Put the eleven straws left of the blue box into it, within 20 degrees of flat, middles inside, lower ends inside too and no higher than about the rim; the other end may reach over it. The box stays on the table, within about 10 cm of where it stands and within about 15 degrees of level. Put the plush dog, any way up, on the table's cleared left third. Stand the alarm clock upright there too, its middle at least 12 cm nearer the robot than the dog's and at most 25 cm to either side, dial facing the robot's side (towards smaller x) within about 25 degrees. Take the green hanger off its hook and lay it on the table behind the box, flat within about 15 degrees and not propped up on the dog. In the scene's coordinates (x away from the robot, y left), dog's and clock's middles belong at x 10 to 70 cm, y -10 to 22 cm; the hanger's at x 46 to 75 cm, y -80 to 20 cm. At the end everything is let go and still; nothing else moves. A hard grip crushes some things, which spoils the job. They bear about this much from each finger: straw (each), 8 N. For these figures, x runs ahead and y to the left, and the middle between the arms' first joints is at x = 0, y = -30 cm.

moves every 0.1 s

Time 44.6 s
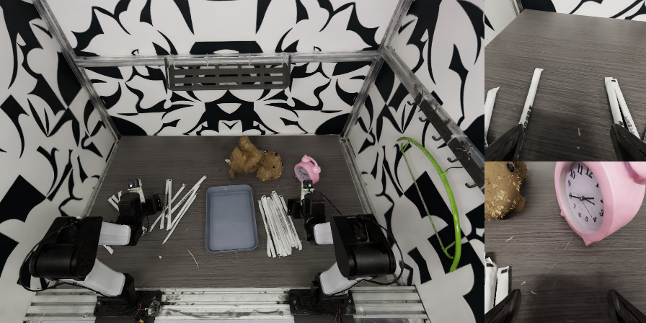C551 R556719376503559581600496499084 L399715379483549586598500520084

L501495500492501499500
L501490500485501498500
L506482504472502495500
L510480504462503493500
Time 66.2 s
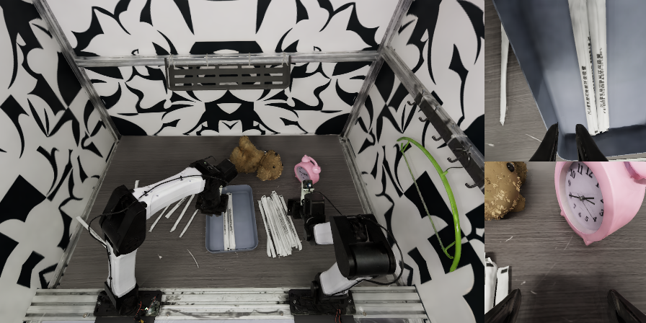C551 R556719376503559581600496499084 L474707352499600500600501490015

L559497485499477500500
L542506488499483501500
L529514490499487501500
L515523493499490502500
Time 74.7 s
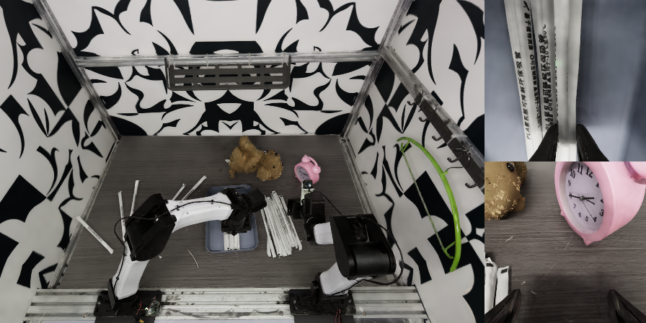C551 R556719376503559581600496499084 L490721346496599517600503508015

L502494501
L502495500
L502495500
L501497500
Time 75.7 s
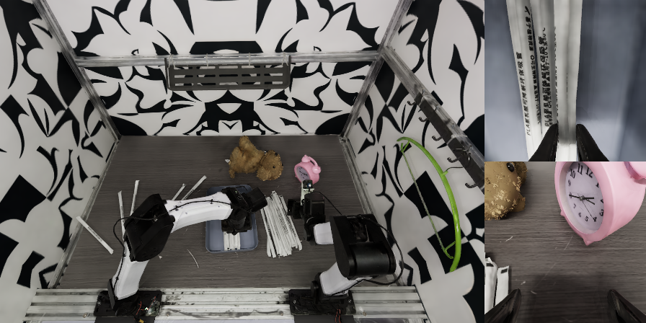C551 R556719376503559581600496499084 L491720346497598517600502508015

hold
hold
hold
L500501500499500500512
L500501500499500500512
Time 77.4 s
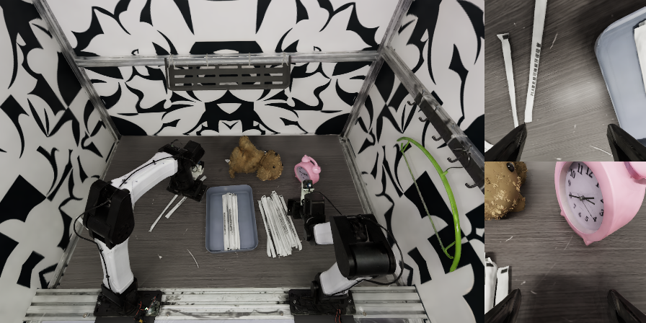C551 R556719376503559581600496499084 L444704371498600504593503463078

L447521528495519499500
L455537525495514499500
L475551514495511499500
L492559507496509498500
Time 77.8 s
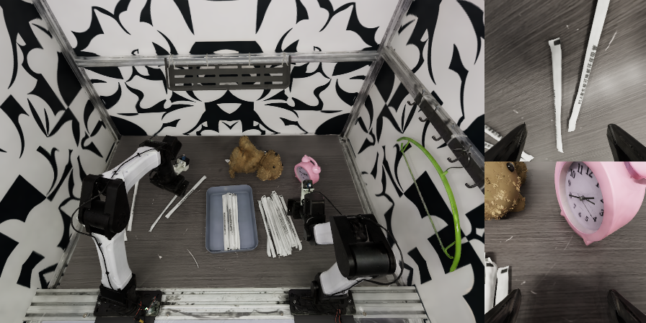C551 R556719376503559581600496499084 L428711378497600501589503455078

L504552502497507498500
L506542504499505497500
L507532506500503497500
L506528504500502497500
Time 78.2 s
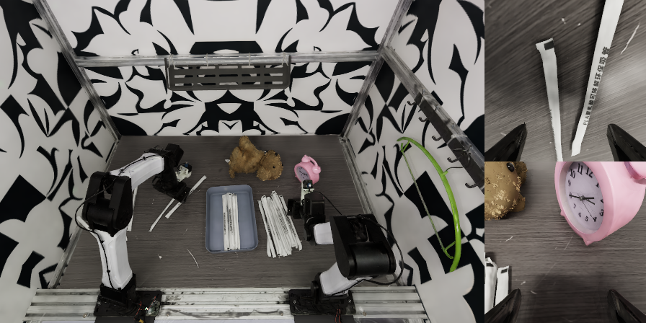C551 R556719376503559581600496499084 L428719379497600501587503452078

L505524501498502498500
L505521499497502498500
L505518498497502498500
L504517497497502498500
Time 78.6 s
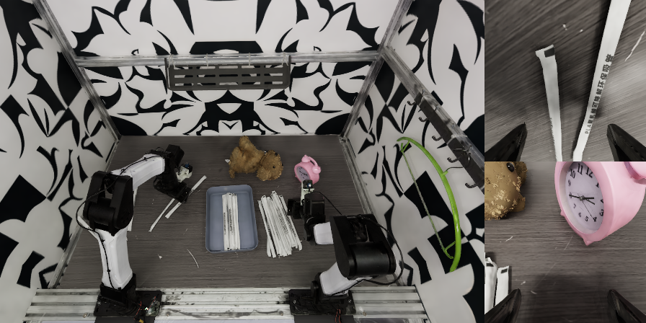C551 R556719376503559581600496499084 L428721380497600502587503452078

L504516497496502498500
L504516496496502498500
L504514496496501498500
L503509497
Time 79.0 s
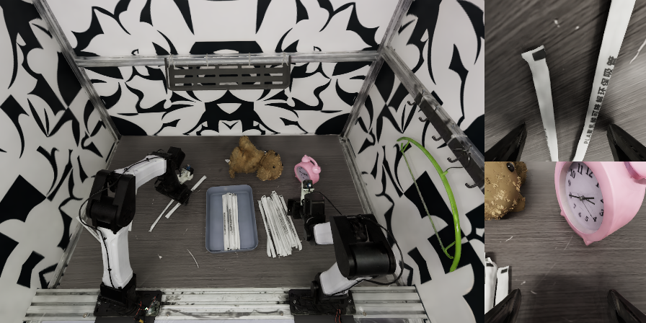C551 R556719376503559581600496499084 L429724379499600500587501450078

L502503499
L501502499
L500502499
hold
L500502499
hold
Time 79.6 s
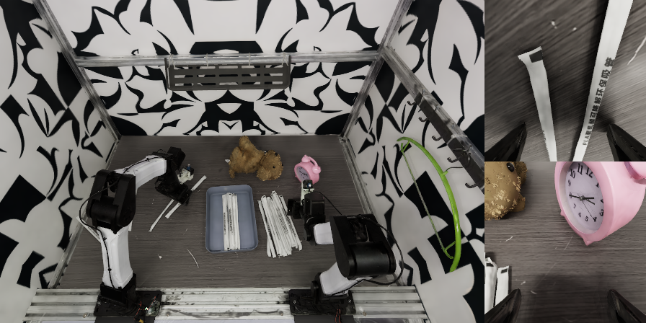C551 R556719376503559581600496499084 L429725379499600500587500450078

L500502499500500500460
L500502499500500500460
L500502499499500500460
L499502498499500501475
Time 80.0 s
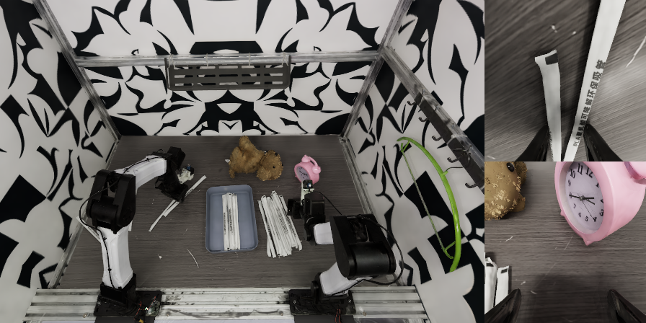C551 R556719376503559581600496499084 L429725379500600500587500450024

L499502498499500501484
L499502497
L499502497
L499502497
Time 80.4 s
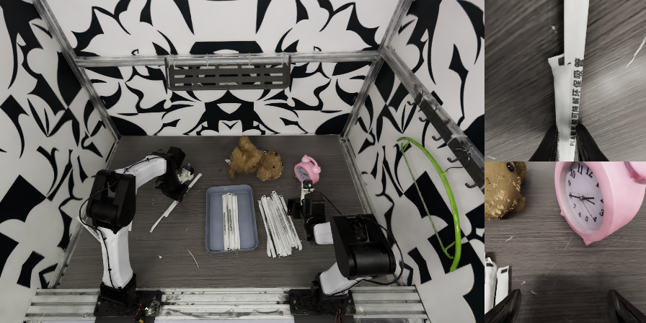C551 R556719376503559581600496499084 L429725380500600500587500450015

L499502497
L499502497
L499502498
L499502497
L499502497
L499502497
L499502498
L499502497
L499502497
L499488497
L499474497
L507452494499494501500
L515430495501487500500
L538433488503481500500
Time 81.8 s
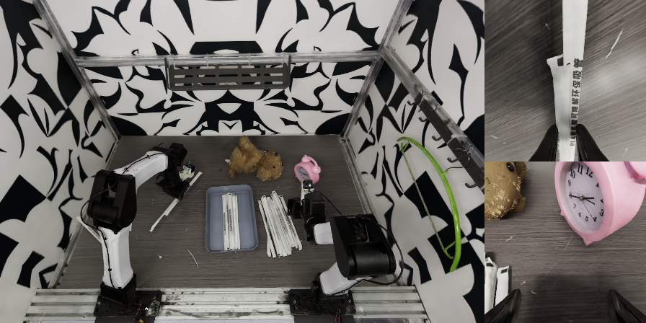C551 R556719376503559581600496499084 L433717378499600497589499454015

L554445476503476500500
L565462465502473500500
L568473464502471500500
L567476470504468500500
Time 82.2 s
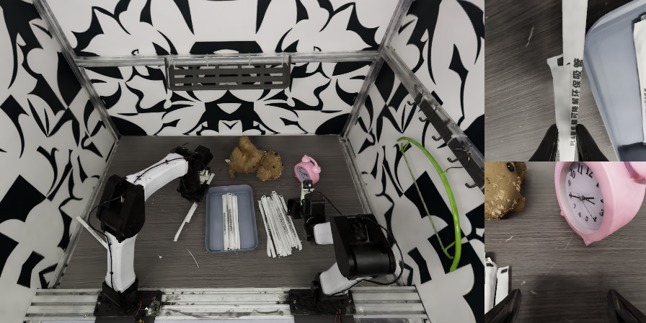C551 R556719376503559581600496499084 L452711368497600495594501467015

L567477475505467499500
L568480477505467499500
L568486475503467500500
L562491475502473501500
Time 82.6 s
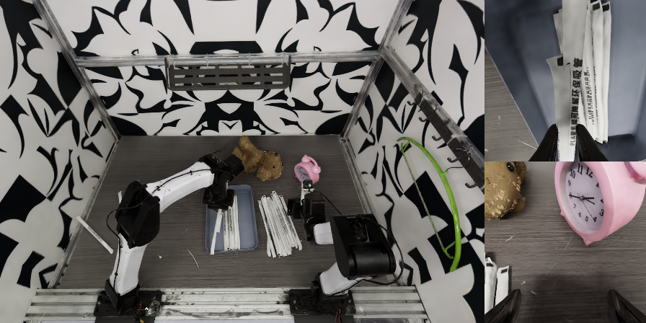C551 R556719376503559581600496499084 L479708357499600498600501492015

L557491476502479501500
L541498483502485500500
L529505489502488500500
L514515496502491500500
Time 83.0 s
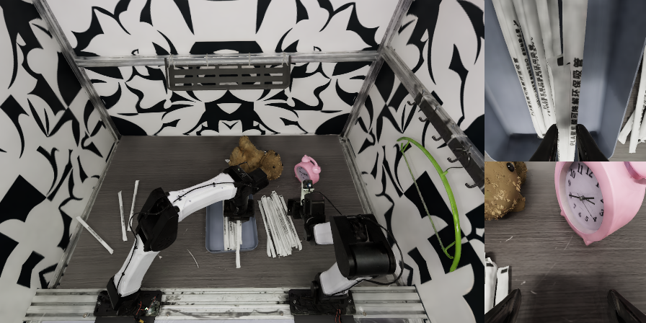C551 R556719376503559581600496499084 L493711349498600497600502500015

L509521503504492499500
L505520506504494499500
L504518507504495499500
L505509508504497498500
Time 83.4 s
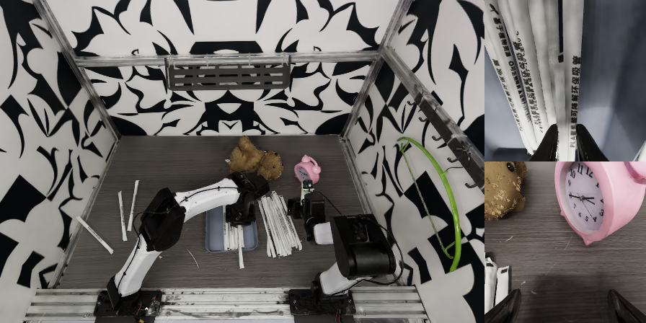C551 R556719376503559581600496499084 L494720348497600496600503505015

L505504508505497498500
L504499508504497499500
L503497507504498499500
L503497507504498499500
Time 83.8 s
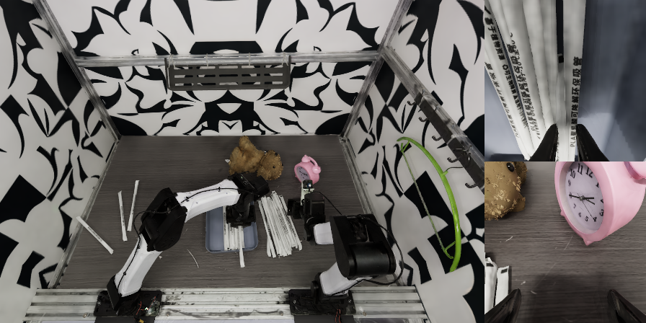C551 R556719376503559581600496499084 L495721348498600496600502506015

L503497507504498499500
L502497507504498499500
L500497505503499500500
L498497502
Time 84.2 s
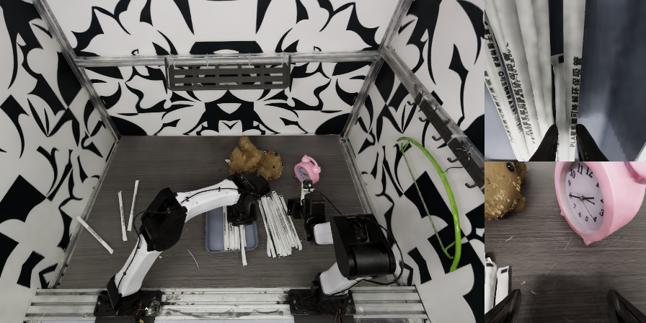C551 R556719376503559581600496499084 L496721350500600499600500507015

L497497501
L498497500
L498497499
L499497499
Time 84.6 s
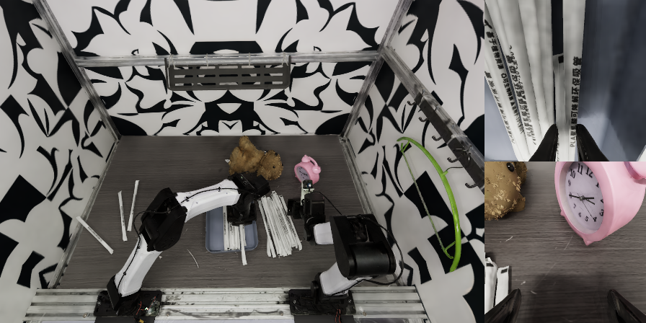C551 R556719376503559581600496499084 L495721350499600500600501507015

L499497499
L499497499
L500497499
L500497500
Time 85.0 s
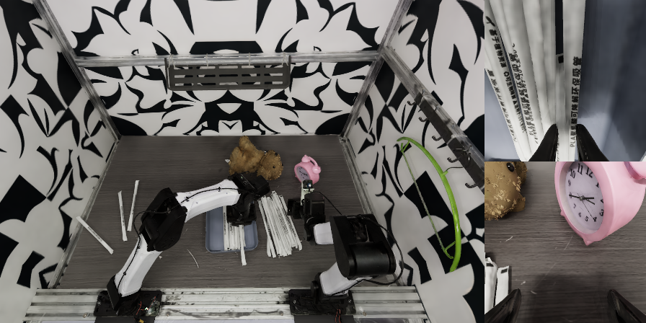C551 R556719376503559581600496499084 L495721350498600500600502507015

L501497500
L501497500
L501497501
L502497501
L502497501
L502497501
L502498501
L501498500
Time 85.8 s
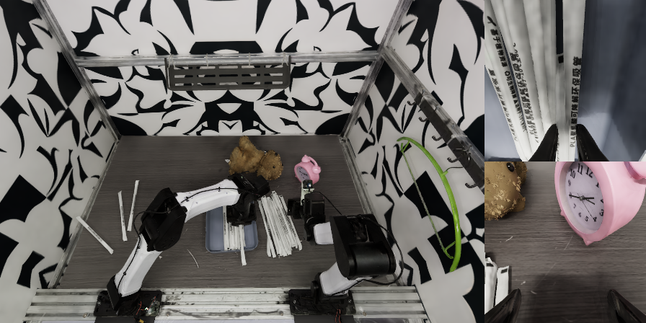C551 R556719376503559581600496499084 L495721350498600499600502507015

L501498500
L501498500
L501498500500500499512
L501498500500500499512
L500484500500500499508
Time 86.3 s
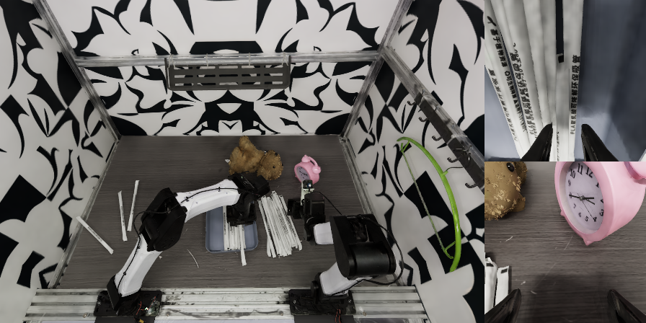C551 R556719376503559581600496499084 L495720350498600499600502507026

L499470500
L479457504500498499540
L458452505500496500540
L432465506499495501536
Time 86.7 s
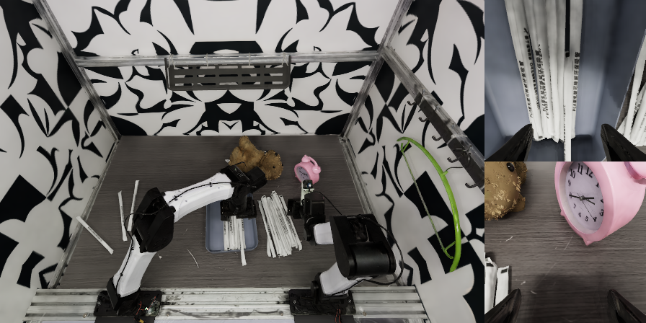C551 R556719376503559581600496499084 L490708351501600502600499509069

L415484510498494502516
L410502510497495504508
L417509512498497502500
L423509514500499500500
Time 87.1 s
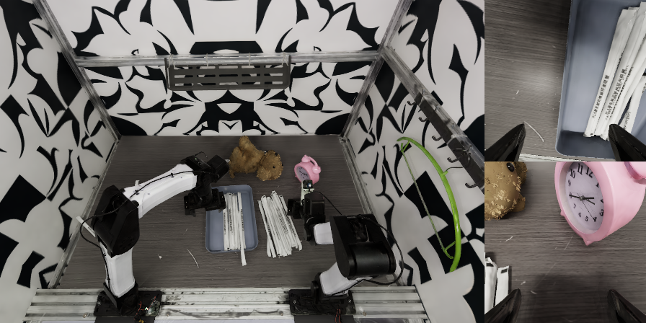C551 R556719376503559581600496499084 L461704354498600498598502520081

L423506514501500499500
L423504515501500499500
L423504515501501499500
L423506513501502500500
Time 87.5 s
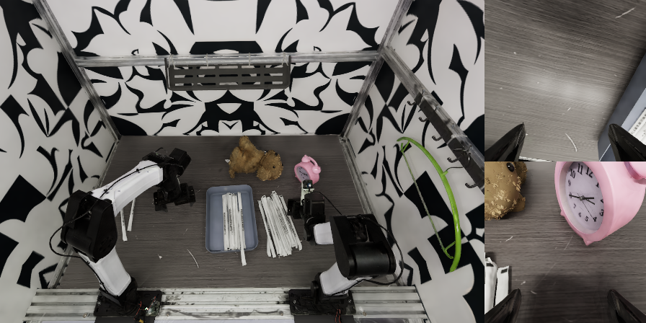C551 R556719376503559581600496499084 L435704360499600499596501527081

L422507511500502500500
L422507511
L422506511500503500500
L422506511500505500500
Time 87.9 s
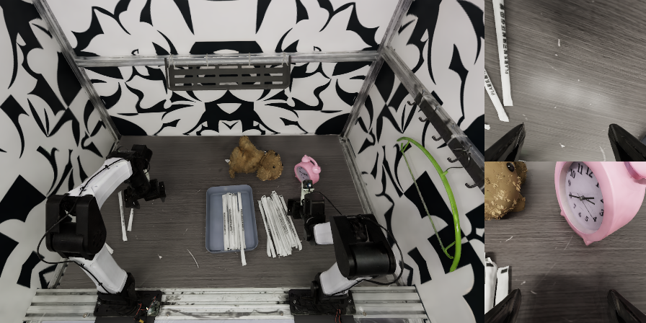C551 R556719376503559581600496499084 L408704364500600499595500532081

L422506511500506500500
L428518514500508500500
L434531513499508500500
L459547508498508500500
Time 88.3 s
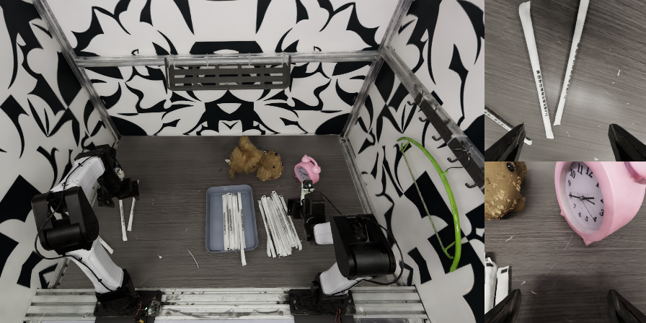C551 R556719376503559581600496499084 L384708366500600500595501532081

L479554508499507500500
L495548506500506500500
L499542504500504499500
L499533504501503499500
